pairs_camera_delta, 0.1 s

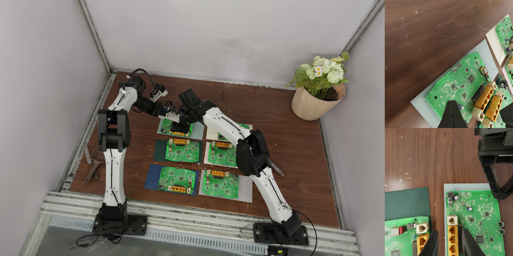R -86 -5 1054, -58 31 75, 18 -85 49, 29. L -133 -67 1119, 70 35 62, 59 20 -78, 2. Camera 959, 2 -54 -84

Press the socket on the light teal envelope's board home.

R: position x=-14 y=+1 z=+16 rotation rx=+0.3 ry=-2.2 rz=+0.9 grip=+1 | L: position x=+4 y=+5 z=+15 rotation rx=-1.1 ry=+1.4 rz=-0.8 grip=+1
